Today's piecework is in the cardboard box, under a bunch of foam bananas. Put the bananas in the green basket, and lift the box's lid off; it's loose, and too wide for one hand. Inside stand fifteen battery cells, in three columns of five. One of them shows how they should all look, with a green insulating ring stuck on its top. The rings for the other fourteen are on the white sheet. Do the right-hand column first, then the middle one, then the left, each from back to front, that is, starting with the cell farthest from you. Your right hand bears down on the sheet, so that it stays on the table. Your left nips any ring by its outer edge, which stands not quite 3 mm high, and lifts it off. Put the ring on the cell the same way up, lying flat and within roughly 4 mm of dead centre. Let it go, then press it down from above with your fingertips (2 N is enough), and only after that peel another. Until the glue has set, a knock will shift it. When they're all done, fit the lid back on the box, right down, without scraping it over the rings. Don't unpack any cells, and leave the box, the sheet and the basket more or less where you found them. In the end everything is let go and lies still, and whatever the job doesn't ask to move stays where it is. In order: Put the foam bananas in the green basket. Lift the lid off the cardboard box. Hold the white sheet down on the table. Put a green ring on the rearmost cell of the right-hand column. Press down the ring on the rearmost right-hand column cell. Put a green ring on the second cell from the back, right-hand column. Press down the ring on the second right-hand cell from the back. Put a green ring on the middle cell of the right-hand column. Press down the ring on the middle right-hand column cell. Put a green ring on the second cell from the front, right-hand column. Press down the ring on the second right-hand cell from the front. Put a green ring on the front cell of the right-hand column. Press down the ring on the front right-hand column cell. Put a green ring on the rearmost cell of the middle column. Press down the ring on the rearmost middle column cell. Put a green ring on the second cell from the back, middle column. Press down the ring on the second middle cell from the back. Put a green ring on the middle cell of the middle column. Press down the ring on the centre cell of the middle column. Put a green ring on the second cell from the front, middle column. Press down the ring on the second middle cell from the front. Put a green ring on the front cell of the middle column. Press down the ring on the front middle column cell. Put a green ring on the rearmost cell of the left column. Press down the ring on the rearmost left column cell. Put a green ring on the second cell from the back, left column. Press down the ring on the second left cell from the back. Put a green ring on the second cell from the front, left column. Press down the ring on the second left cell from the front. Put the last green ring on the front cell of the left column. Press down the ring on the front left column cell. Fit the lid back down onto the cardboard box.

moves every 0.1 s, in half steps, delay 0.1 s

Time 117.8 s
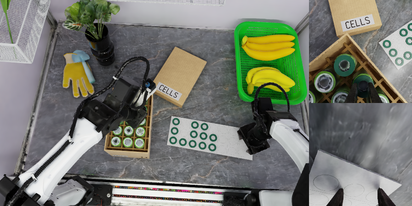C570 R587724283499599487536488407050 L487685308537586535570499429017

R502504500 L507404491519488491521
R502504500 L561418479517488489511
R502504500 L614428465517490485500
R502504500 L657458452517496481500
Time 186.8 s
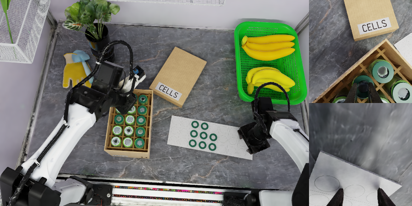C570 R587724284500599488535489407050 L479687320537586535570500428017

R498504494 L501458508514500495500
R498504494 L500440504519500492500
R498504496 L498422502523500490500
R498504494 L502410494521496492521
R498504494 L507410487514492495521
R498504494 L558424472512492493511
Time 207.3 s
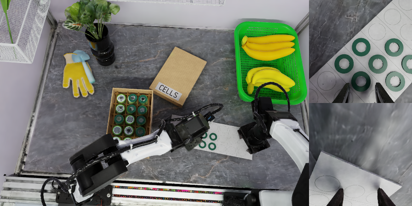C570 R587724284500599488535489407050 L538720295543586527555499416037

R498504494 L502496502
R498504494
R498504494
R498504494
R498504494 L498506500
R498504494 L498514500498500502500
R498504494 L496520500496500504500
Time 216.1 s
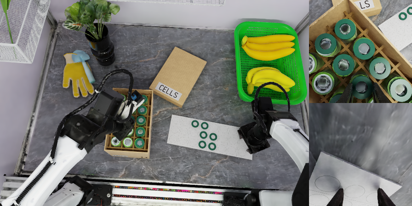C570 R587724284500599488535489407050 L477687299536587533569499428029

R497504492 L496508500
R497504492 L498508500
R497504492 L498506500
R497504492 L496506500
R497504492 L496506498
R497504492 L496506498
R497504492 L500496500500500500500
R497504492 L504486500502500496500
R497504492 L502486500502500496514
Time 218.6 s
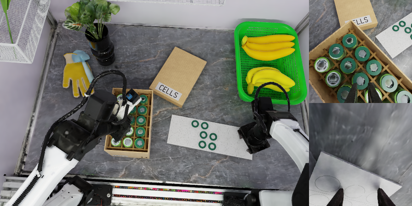C570 R587724284500599488535489407050 L478678299542581541569502427017

R497504492 L498518504496498504500
R497504492 L498534502490498507500
R497504492 L498546502487500509500
R497504492 L496552498485500509500
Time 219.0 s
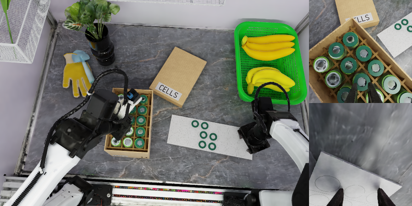C570 R587724284500599488535489407050 L478681300539583539569501428017

R497504492 L496544494489500509500
R498504494 L496536494490500507500
R497504492 L496526494494500504500
R497504492 L498524494494500504500
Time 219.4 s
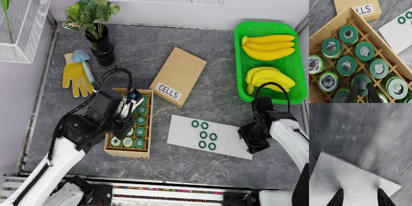C570 R587724284500599488535489407050 L477685300537586535570500428017

R497504492 L496526494494500504500
R497504492 L496526494492500505500
R497504492 L496524494494500502500
R497504492 L497520492
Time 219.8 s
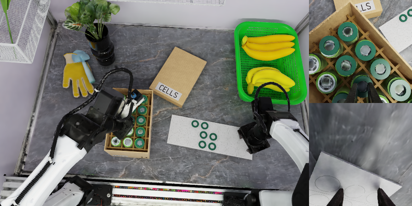C570 R587724284500599488535489407050 L477686300536587534570500428017

R497504492 L497516492
R497504492 L498514494
R497504492 L498512494
R497504492 L498512494
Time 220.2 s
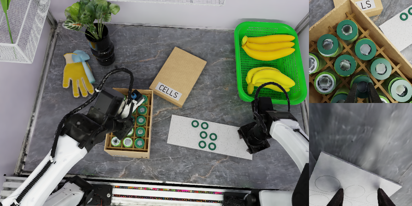C570 R587724284500599488535489407050 L477687300535587534570500428017

R497504492 L498512494
R497504492 L497512492
R497504492 L497512492
R497504492 L498512494494500502500
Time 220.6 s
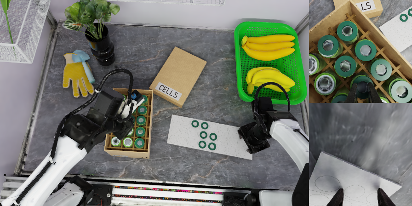C570 R587724284500599488535489407050 L477687300536587535570500428017

R497504492 L498512494494500502500
R497504492 L496512494494502504500
R497504492 L500490496502502498500
R497504492 L504470500508502493500
R497504492 L502450500513502491500
R497504492 L502430498521502486500
R497504492 L504414502519498489521
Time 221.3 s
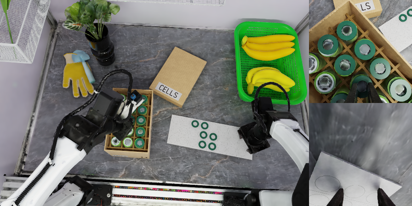C570 R587724284500599488535489407050 L477685299537586536570500428017

R497504492 L509404507517494491521
R497504492 L568418523513498489512
R497504492 L623438533513502489500
R497504492 L667476531511510489500
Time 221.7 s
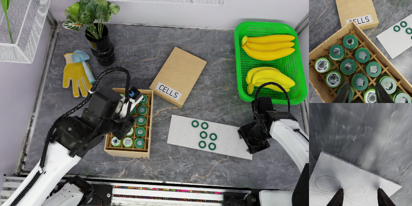C570 R587724284500599488535489407050 L484677300540583538568501427037

R497504492 L679494538513508487500
R497504492 L674508541515506483500
R497504492 L672518545516506479500
R497504492 L660538542516506479500
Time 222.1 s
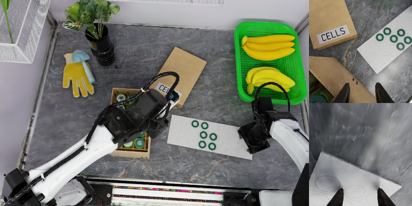C570 R587724284500599488535489407050 L510688301542585531561499421037

R497504492 L653552538517506481500
R497504492 L641552533515506481500
R497504492 L633550532513506483500
R497504492 L617538531511506485500
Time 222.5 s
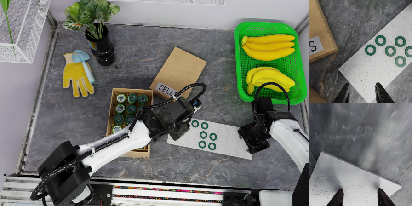C570 R587724284500599488535489407050 L527707301542587527557498418037

R497504492 L607530530511504485500
R497504492 L580524524509502489500
R497504492 L560524520508502493500
R497504492 L543512517506500496500
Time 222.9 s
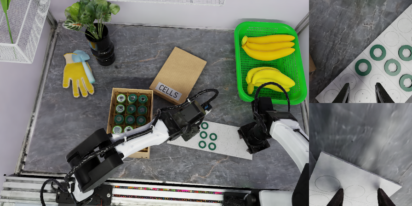C570 R587724284500599488535489407050 L535718303542587525555498416037

R497504492 L537502517508500495500
R497504492 L535486517509500491500
R497504492 L535476517509500491500
R497504492 L535470515509500489500
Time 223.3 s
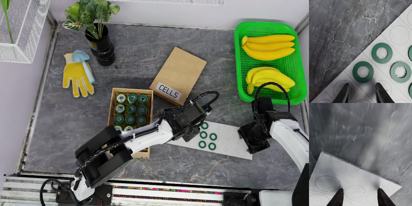C570 R587724284500599488535489407050 L536723303540589524555498416037

R497504492 L533472516509500489500
R497504492 L531472514509500491500
R497504492 L531472514509500491500
R497504492 L529476512507500491500
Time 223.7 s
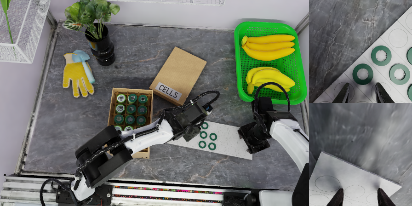C570 R587724284500599488535489407050 L537722303541588525555498416037

R497504492 L519484509506500494500
R497504492 L506496506
R497504492
R497504492
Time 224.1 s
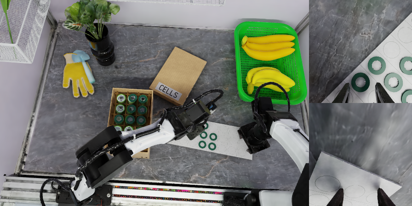C570 R587724284500599488535489407050 L540719305544586527555499416037

R497504492
R497504492
R497504492
R497504492 L498508500498500502500
R497504492 L498514502
R497504492 L496520502496498504500
R497504492 L496524502496498504500
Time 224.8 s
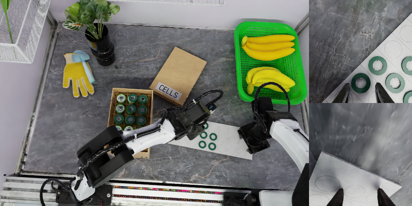C570 R587724284500599488535489407050 L540721305543586527555499416037

R497504492 L496516504
R497504492 L496510504
R497504492 L498508504498500502500
R497504492 L498510504
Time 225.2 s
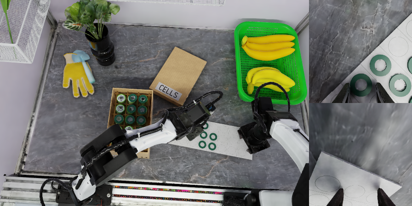C570 R587724284500599488535489407050 L539724305541587526555499416037

R497504492 L496508502
R497504492 L494508500
R497504492 L494508500
R497504492 L492508501
R497504492 L492508501
R497504492 L494508500
R497504492 L494508498
R497504492 L494508498
R497504492 L496508498
R497504492 L494508498
R497504492 L494508498
R497504492 L494508498
R497504492 L496508498
R497504492 L496508498
R497504492 L496506498
R497504492 L496506498
R497504492 L496506498
R497504492 L496506498
R497504492 L496506498500500504487
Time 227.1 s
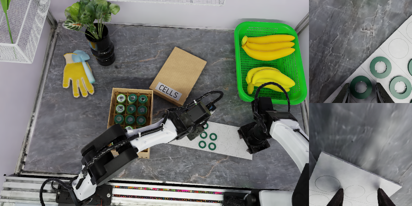C570 R587724284500599489535489407050 L540724305541587526555499416037

R497504492 L496506498500500504487
R497504492 L498506494498500502493
R497504492 L496506494
R497504492 L496506494
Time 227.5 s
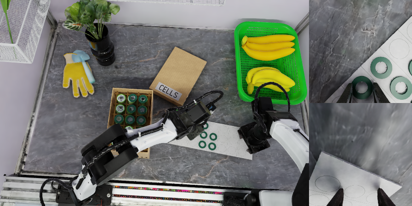C570 R587724284500599489535489407050 L540724305541587526555499416030

R497504492 L496506496
R497504492 L504488506502500498506
R497504492 L511470515506498494500
R497504492 L514454521507498489500
R497504492 L516438525509496487500
R497504492 L499424514502498498500
R497504492 L484410503495500510500
R497504492 L458372495497498508500
R497504492 L433344485500496504500
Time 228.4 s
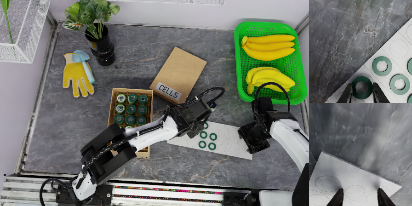C570 R587724284500599489535489407050 L539719306537590524556499417030

R497504492 L400326472506494496500
R497504492 L383318469511492489500
R497504492 L369334460511492489500
R497504492 L366352458511492491500
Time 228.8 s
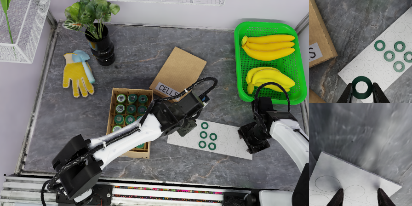C570 R587724284500599489535489407050 L525698303538589527559499419030

R497504492 L360378455511492491500
R497504492 L354398453513490489500
R497504492 L354430451513492489500
R497504492 L362452452513492487500
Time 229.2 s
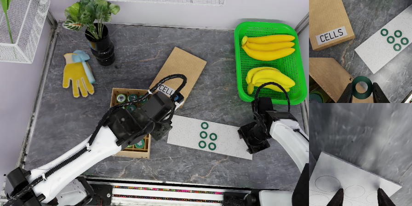C570 R587724284500599489535489407050 L504681298540585534564501423030

R497504492 L380476457511494489500
R497504492 L397490460509496491500
R497504492 L425502468504500494500
R497504492 L444512474500502498500
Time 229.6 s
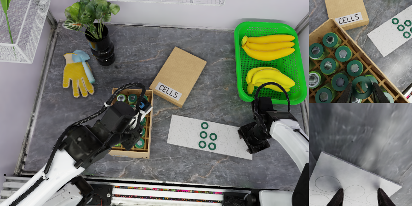C570 R587724284500599489535489407050 L483679292539583540569502428030

R497504492 L467514482498502498500
R497504492 L481514487496502500500
R497504492 L493500490
R497504492 L500488494504504494500
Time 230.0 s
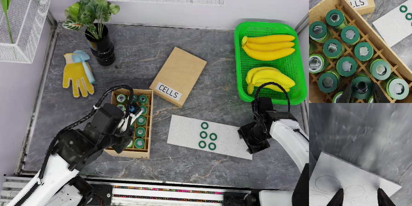C570 R587724284500599489535489407050 L477685290536586536570501429030

R497504492 L502486494506504494500
R497504492 L502484494506502494500
R497504492 L502484494506502494500
R497504492 L502482496506502494500
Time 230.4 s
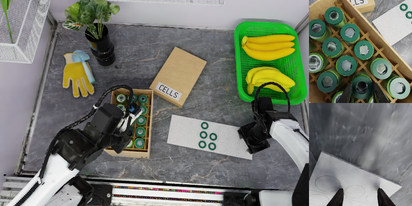C570 R587724284500599489535489407050 L476685290536586536570500428029

R497504492 L502484496506502494500
R497504492 L502486496506502496500
R497504492 L502492498
R497504492
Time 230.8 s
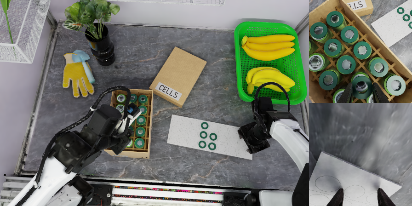C570 R587724284500599489535489407050 L476683290539584538569500428029

R497504492
R497504492
R497504492
R497504492
R497504492 L500508502498500502500
R497504492 L500514502496500502500
R497504492 L500514502
R497504492 L502516504494500504500
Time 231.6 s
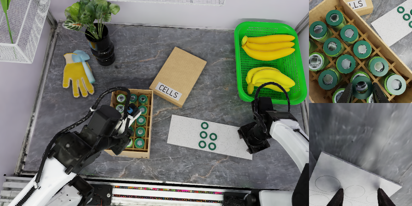C570 R587724284500599489535489407050 L476684289538585537569500428029

R497504492 L502516504494500504500
R497504492 L502516504494500504500
R497504492 L502510504
R497504492 L502508502
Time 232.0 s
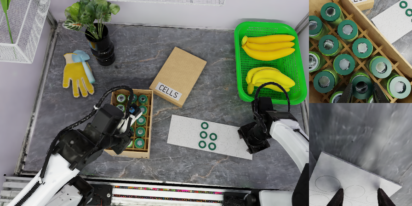C570 R587724284500599489535489407050 L476686290536587534569500428029

R497504492 L500510502496500502500
R497504492 L500514500
R497504492 L500510500
R497504492 L500508500
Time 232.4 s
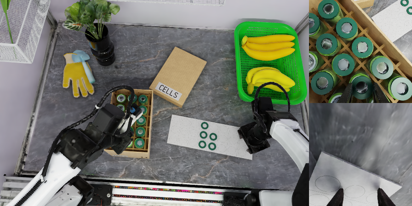C570 R587724284500599489535489407050 L476687290536587534569500428029

R497504492 L500506500
R497504492 L500506500
R497504492 L500506498
R497504492 L500508498
R497504492 L500506498
R497504492 L500506498
R497504492 L500506498
R497504492 L500506498
R497504492 L500498500
R497504492 L500490502502498498500
R497504492 L500490502502498498514
R497504492 L500492502502498498507
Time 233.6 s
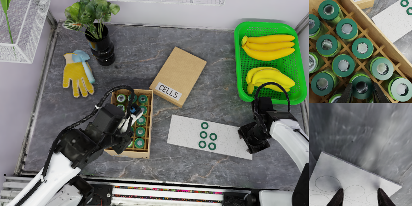C570 R587724284500599489535489407050 L477687290536587534569500428032

R497504492 L500492502
R497504492 L500490502
R497504492 L500490502
R497504492 L500490502
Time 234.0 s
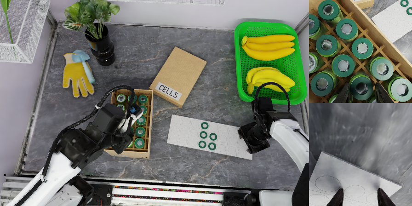C570 R587724284500599489535489407050 L477687290536587534569500428037

R497504492 L500490502
R497504492 L500458502513500491500
R497504492 L500426502523500482500
R497504492 L500428502523500484500
R497504492 L502442502517500487500
R497504492 L502472502508500495480
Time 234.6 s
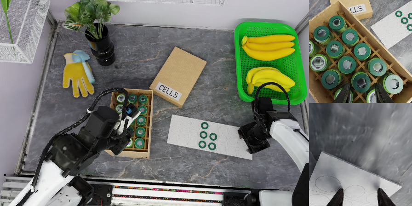C570 R587724284500599489535489407050 L476680290541582541569501428037

R497504492 L500490502502500498480
R497504492 L500490502502500498489
R497504492 L500490502
R497504492 L500490502
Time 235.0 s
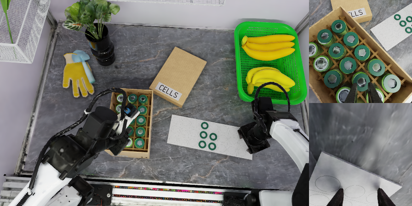C570 R587724284500599489535489407050 L476679290542581542569501428017

R497504492 L500490502
R497504492 L500508502496500502500
R497504492 L500528500490500507500
R497504492 L500544498487500511500
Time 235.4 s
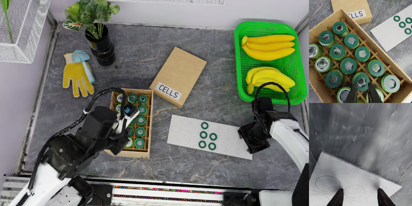C570 R587724284500599489535489407050 L477679290542581541569501428017

R497504492 L498550498485500511500
R497504492 L498546496487500511500
R497504492 L496542494489500509500
R497504492 L495536492491500509500
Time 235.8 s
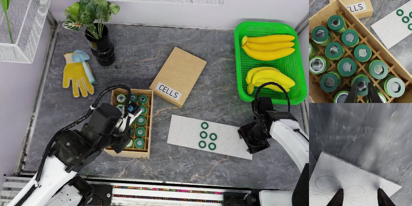C570 R587724284500599489535489407050 L477683291539584537569500428017

R497504492 L493534492490500507500
R497504492 L493534492490500507500
R497504492 L493536490491500509500
R497504492 L493534490490500507500
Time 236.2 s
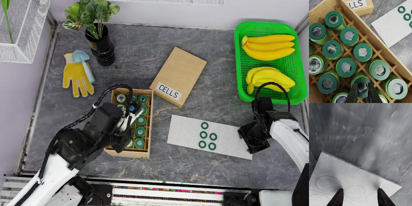C570 R587724284500599489535489407050 L477684291537586536569500428017

R497504492 L493530490492500507500
R497504492 L493526490494500506500
R497504492 L493526490494500506500
R497504492 L493526490494500504500
R497504492 L493526492494500504500
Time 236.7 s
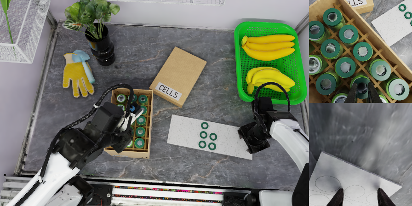C570 R587724284500599489535489407050 L477686290537586535569499428017

R497504492 L496518494496500504500
R497504492 L498512496
R497504492 L496512496
R497504492 L496510496
